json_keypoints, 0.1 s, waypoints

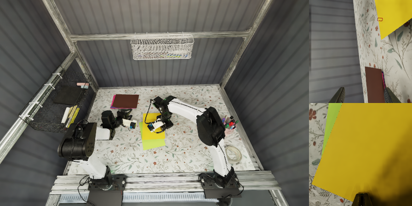R 293 -13 65, -17 14 -98, 88 48 -8, 6. L 403 208 97, 74 -60 -31, -31 11 -95, 51. Camera -79 23 821, 62 2 -79, -1 -100 -3
{"right": {"points": [312.8, -30.5, 182.4, 281.3, -19.6, 66.4, 304.3, -7.0, 64.3]}, "left": {"points": [313.8, 279.5, 134.3, 391.8, 211.8, 63.8, 413.7, 204.2, 130.8]}}

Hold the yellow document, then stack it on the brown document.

{"right": {"points": [286.2, -71.0, 218.9, 264.0, -55.4, 101.6, 282.6, -44.6, 101.4]}, "left": {"points": [299.4, 263.6, 133.5, 367.7, 180.1, 70.0, 384.5, 172.0, 138.6]}}
